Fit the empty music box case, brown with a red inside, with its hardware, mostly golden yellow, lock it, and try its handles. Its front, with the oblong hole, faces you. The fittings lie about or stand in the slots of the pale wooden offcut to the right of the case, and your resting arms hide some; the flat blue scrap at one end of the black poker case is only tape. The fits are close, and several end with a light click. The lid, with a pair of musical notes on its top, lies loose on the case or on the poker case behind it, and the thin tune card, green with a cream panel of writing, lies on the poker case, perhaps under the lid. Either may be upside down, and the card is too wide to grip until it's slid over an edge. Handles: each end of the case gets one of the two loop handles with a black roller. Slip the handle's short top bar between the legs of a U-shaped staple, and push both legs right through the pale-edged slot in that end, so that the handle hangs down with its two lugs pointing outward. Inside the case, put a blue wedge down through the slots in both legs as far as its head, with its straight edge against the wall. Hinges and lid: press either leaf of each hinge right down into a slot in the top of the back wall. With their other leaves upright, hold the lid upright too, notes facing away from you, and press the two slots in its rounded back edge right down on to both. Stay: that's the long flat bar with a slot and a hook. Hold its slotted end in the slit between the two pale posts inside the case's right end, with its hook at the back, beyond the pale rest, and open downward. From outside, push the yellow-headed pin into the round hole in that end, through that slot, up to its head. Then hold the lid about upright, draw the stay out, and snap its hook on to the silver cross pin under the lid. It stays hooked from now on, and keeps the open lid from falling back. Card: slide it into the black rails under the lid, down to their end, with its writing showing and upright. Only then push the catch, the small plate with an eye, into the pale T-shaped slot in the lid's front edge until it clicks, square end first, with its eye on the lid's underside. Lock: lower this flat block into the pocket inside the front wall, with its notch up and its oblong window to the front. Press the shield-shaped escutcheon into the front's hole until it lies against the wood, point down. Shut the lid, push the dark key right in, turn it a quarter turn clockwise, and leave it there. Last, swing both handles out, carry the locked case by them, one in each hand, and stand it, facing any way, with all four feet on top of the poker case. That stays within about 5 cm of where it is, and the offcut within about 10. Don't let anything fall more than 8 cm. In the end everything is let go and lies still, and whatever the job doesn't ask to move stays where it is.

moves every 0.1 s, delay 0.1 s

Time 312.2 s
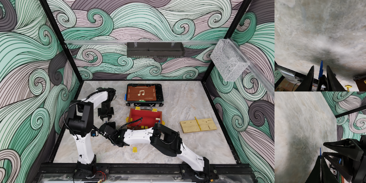C549 R448704352455550574502418557003 L446705359483597483595521523033

L495480501
L496488498
L497489500
L497490502
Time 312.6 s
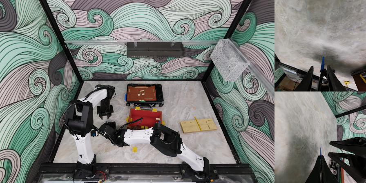C549 R448704352455550574502418557003 L445702359483597482595521523034

L497490503
L498490504
L499492504
L500496502
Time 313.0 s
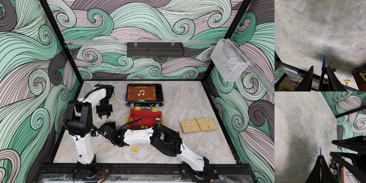C549 R448704352455550574502418557003 L444700360483597483595521523034

hold
hold
hold
R507495494493499498498
R514490488486499496498
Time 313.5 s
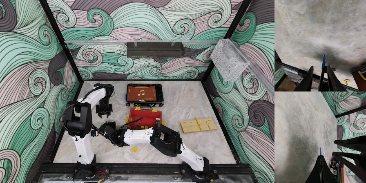C549 R448705352455551573502418558003 L444699360483597484595520522034

R527478479480499494498
R536458475477500495498
R545441477476501498498
R553441480475502498498
